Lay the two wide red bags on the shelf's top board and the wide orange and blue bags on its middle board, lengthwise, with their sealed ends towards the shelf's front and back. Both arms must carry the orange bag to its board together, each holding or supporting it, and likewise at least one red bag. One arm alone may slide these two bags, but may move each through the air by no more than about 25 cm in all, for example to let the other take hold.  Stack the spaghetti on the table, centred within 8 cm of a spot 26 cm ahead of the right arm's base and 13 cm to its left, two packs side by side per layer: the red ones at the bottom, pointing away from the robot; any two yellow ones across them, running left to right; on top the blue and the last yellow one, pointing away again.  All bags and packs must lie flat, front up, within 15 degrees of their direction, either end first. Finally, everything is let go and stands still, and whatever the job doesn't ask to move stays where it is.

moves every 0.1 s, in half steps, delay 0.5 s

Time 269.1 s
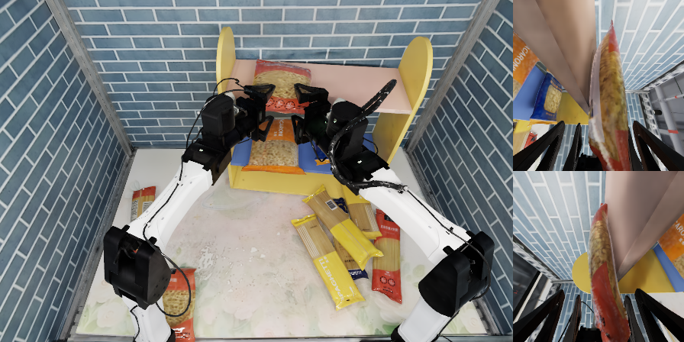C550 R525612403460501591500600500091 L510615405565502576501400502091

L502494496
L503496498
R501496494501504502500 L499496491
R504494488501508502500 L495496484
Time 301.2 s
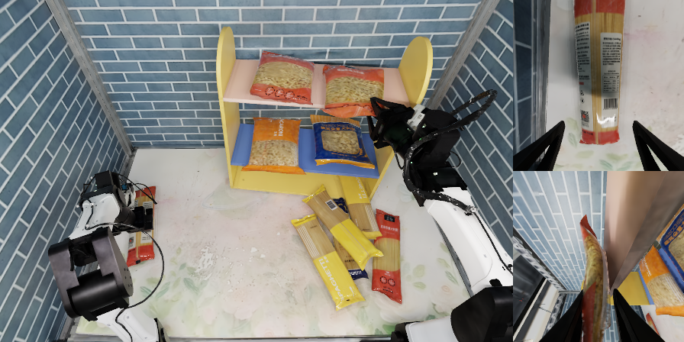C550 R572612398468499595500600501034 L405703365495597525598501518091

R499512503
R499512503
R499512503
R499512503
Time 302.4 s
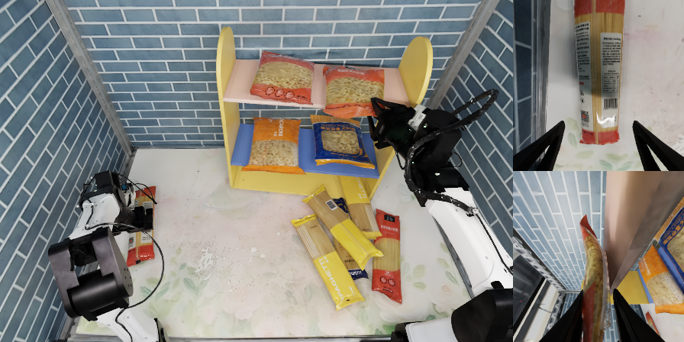C550 R572612397468500595500600500034 L405703365495597525598501518091

R499510503497500499540 L497510514
R499510503497500499540 L495526526503498501500
R499498503504500500521 L491536539
R500492504506500499516 L490548544507498503500
R502492503506500499507 L490556541507498503500
R499492503506500499500 L491556531506498501500
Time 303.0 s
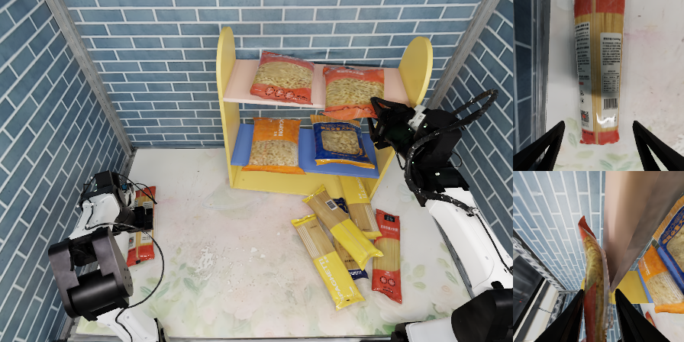C550 R572613397468502595500600498055 L405703365495597525598501518091

R499492503506500499500 L492556521503498501500
R500494500 L494542513500498500500
L496532509
R498506485499508498500 L495516508
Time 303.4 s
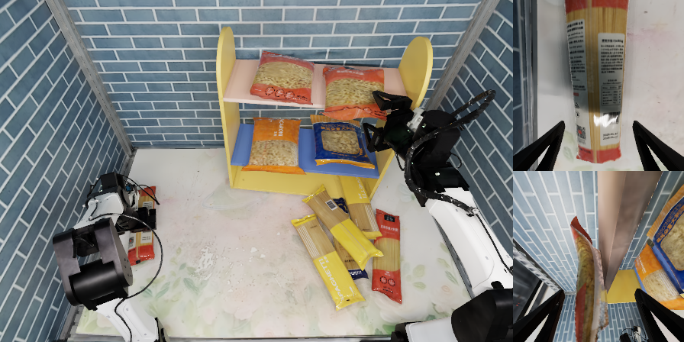C550 R572614397468504594500600496091 L404710369495597524599501517091

R495510470497514499500 L496512505
R494512440494526499500 L498512501498496501492
R488504416494532499500 L499510498497496499492
R483498405494530499500 L500508496497496499484
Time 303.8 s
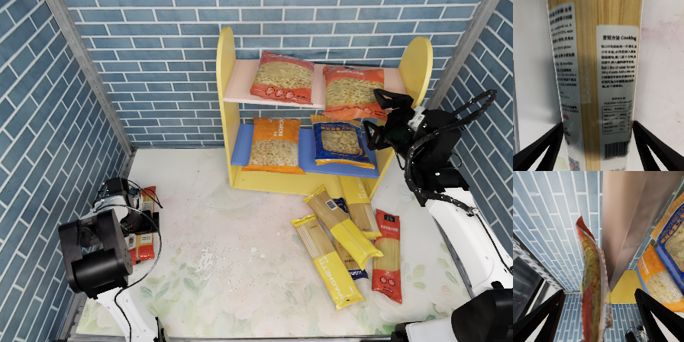C550 R572612397468501595500600499091 L404718371496597524599500517091

R484504406494528499500 L500506496497498499484
R492518434492526479500 L501506494497500499484
R497532457489526460500 L501506494497500499484
R505532485490528419500 L501506494497500499492
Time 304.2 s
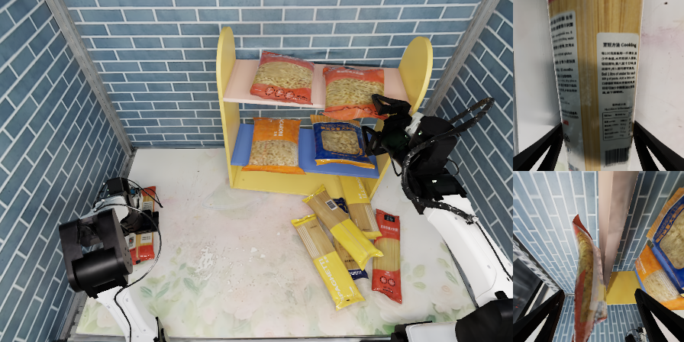C550 R570614392473502596500600498091 L404719372495597525599501517086

R506528499493528387500 L501506494497500499492
R509514504494530358500 L501506494497500499492
R509500506496532342500 L501506494
R503496508495532341500 L501504494
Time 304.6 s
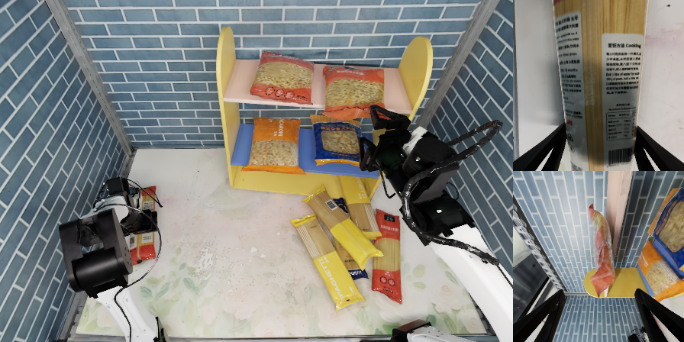C550 R564610378481499598503600501091 L403719372494597526598501518080

R500496507495530343500 L501506494
R495496508497528363500 L501504494
R494492506499524381500 L501504494
R496492505500518413500 L501504494
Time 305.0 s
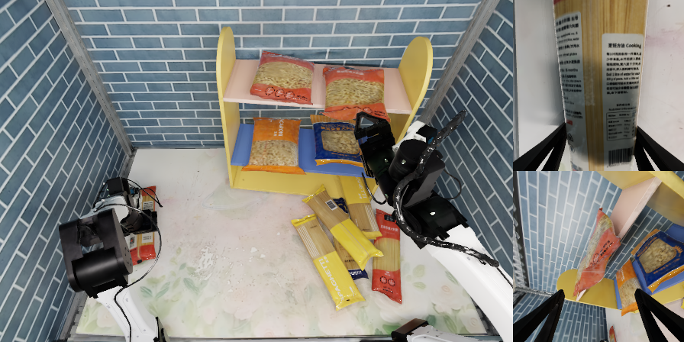C550 R562612377493506600550587499091 L403719372494597526598501518080

R498496504500514436500 L501504494
R499500503499510461500 L501504494
R499506503498506478500 L501504494
R497512502495504489500 L501504494
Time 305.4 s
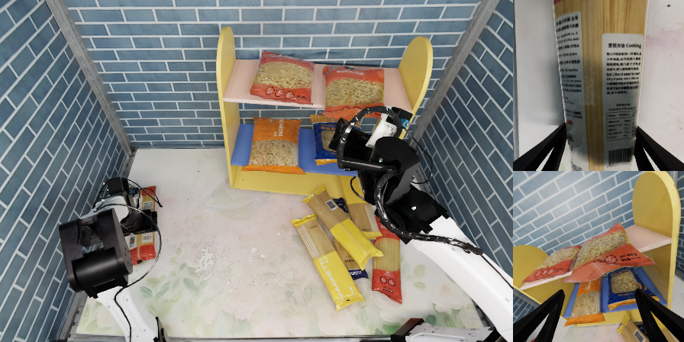C550 R558612378507506600594532492091 L403719372494597526598501518080

R497516502496504493500 L501504494
R495518503494502494500 L501504494
R495518503495502496500 L501504494
R495518503495500496500 L501504494
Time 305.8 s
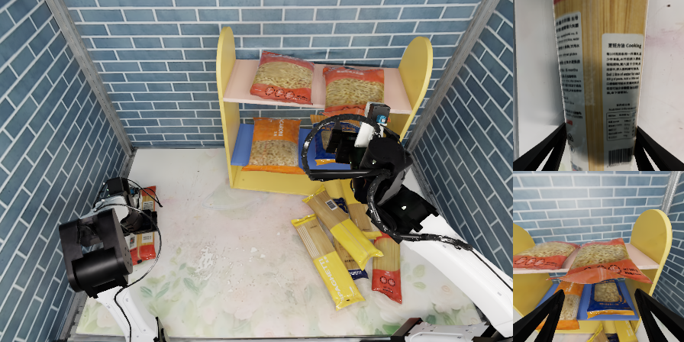C550 R558610378513500599599503487091 L403719372494597526598501518080

R495516503 L501504494
R498510501 L501504494
R498504501 L501504494
L501504494
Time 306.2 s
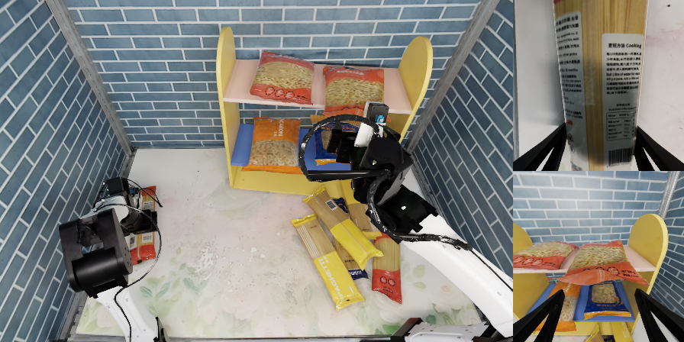C550 R558609378514500599599500486091 L403719372494597526598501518080

L501504494
R500502504498500501492 L506490487493500497490
R501500509498500501492 L512474478491500496490
R503496524498498501484 L533440466491500489490
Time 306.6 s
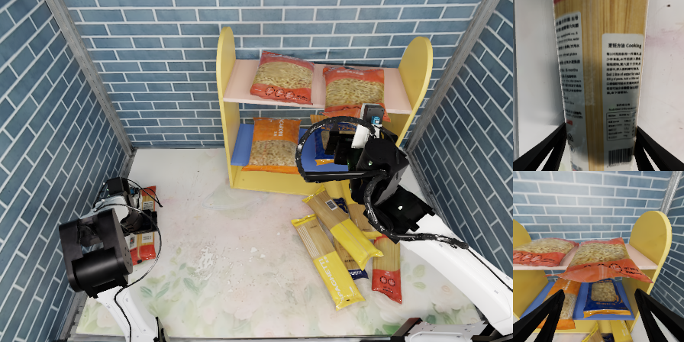C550 R557611379514501599599499486091 L403719372494597526598501518080

R506492536500496500488 L553406456491502482490
R511482552501496502493 L594378454498506463490
R516472560505496504500 L623356471511508449490
R515468566506496506500 L645346488524510436490
R512470568506496506500 L654344494531510429490
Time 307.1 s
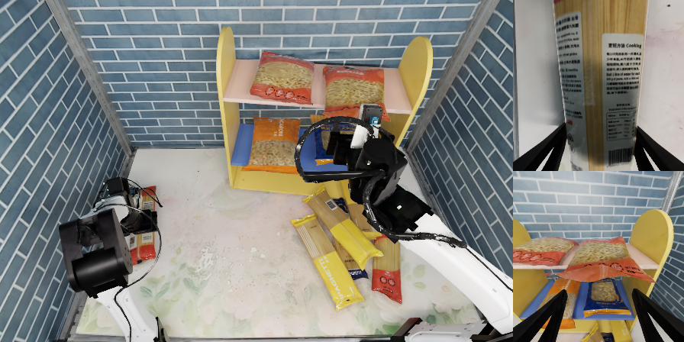C550 R557612379514502599599498486081 L404719372494597525598501518080

R510472569506496506500 L652344488532508426490
R513476570506496506500 L649348478529508425490
R515476559508498505500 L633364472526508432490
R516474549508498505500 L621376467523508439490
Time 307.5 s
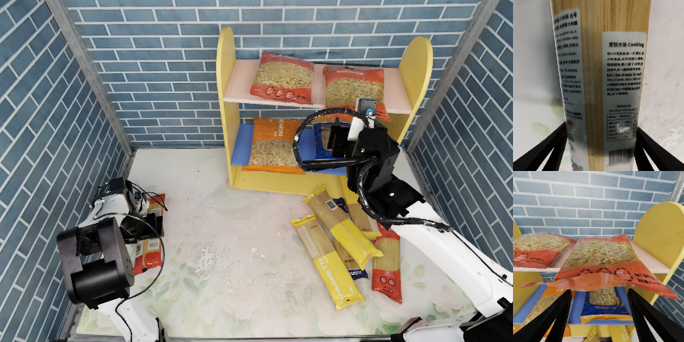C550 R558614388515504599599496485072 L416711361511599513598487516079

R512470530508498505500 L592394478522508451490
R511464517510498505500 L571406489522506460490
R510466501511500507500 L550420504523504469490
R509466485511502507500 L537432510522502475490
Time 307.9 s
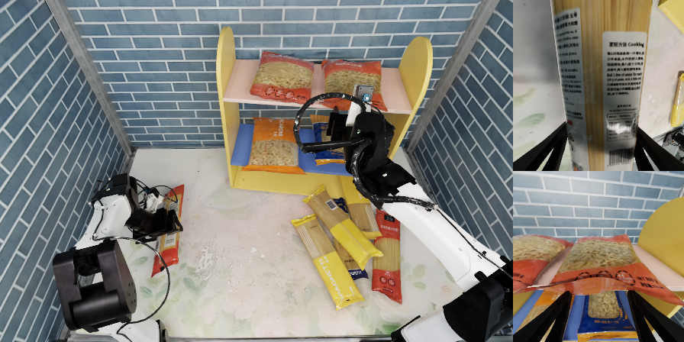C550 R560615399515505599599496485072 L436696356539590519591459511079

R504470450510500505500 L530436514521502477490
R498474417509500506500 L528438515522502479490
R489504399497494502520 L527438516522502479490
R481522397489490502520 L527438516523502481490
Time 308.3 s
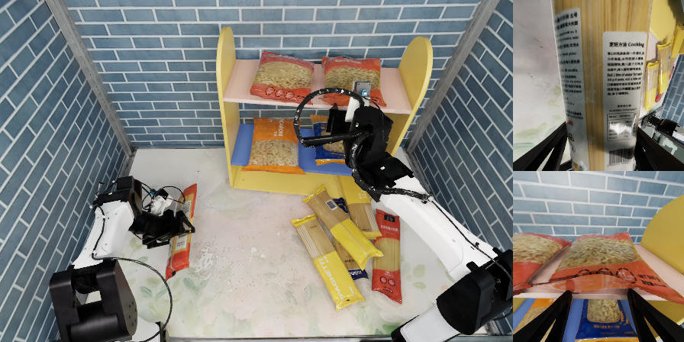C550 R560615402515507599599495486072 L446688350553583518583445508079

R472586425467482497511 L524442516522502482490
R461646452448474492500 L521450515518502484490
R455688462434470489500 L517464516513502487490
R452706457427466489500 L511476514508502490490
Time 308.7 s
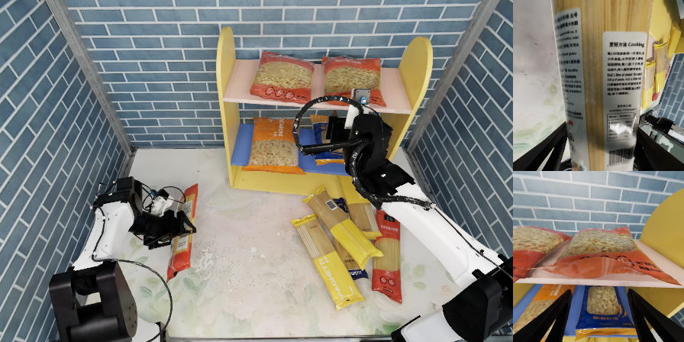C550 R559618396514508599599494487076 L448688350554582518582444508079

R459704438422468492500 L506486510506502494490
R466700427421472495500 L504492507
R477696406418476497500
R485692389415478496500
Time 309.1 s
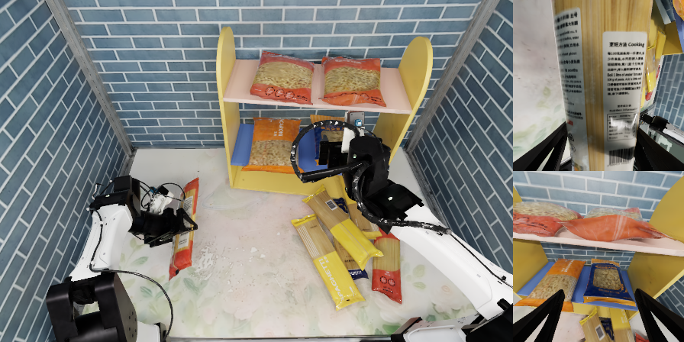C550 R554630385505522597599489497091 L450683350558578523579439504079

R496678373414484497500
R505666363414488497500 L499502503
R510644364419492498500 L499502503
R515626368425496497500 L498504501
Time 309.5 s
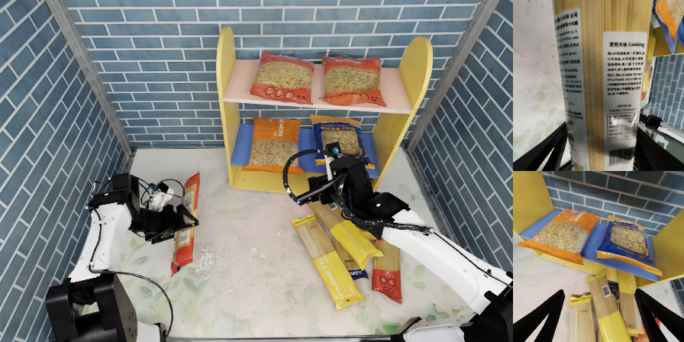C550 R549661377495557582597485517091 L451680352561575525577436502079

R515592394442498498500 L498504501
R514568416454500498500 L498504501
R508538445469502500500
R506522464479502501500
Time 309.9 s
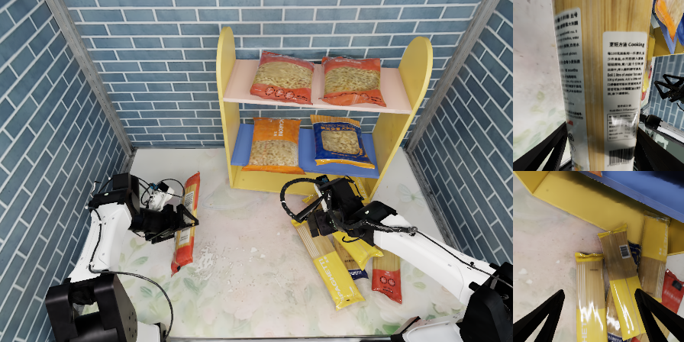C550 R549687360492584553595491530091 L451680352561575525577436502079

R505512474486502500500
R506510475488502500500
R507510477487502498500
R507510477487502498500
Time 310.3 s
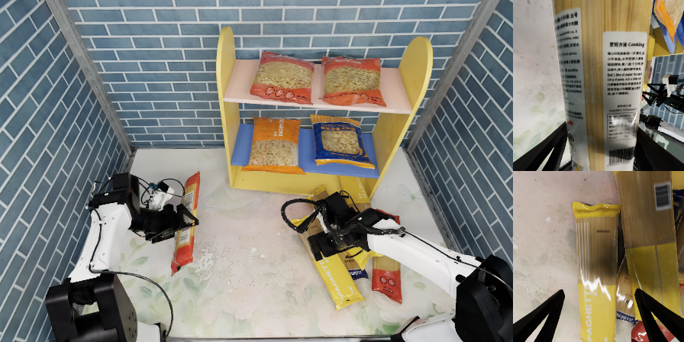C550 R551701347493595530594497533091 L451680352561575525577436502079

R506506482490502499500
R504504488494502499500
R503502493
hold
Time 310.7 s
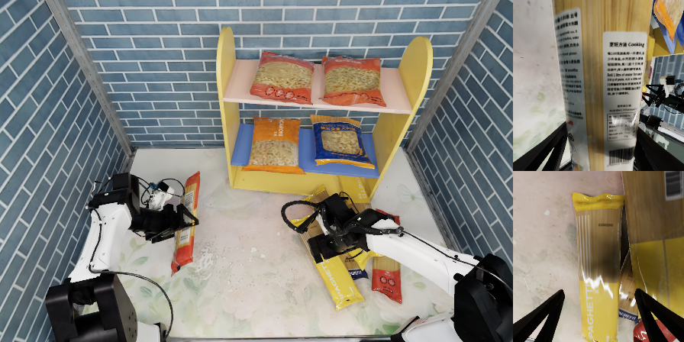C550 R551702345492596527594498533091 L451680352561575525577436502079

hold
hold
hold
R495506508
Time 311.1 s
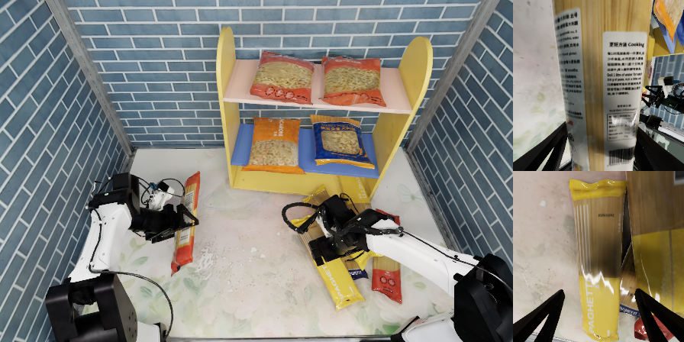C550 R551703343493597523595499532091 L451680352561575525577437501079

R492510514504498502500
R487524525505496504500
R483534537508496505500
R483546541508496505500
R485554540508498505500
R489552532508498505500
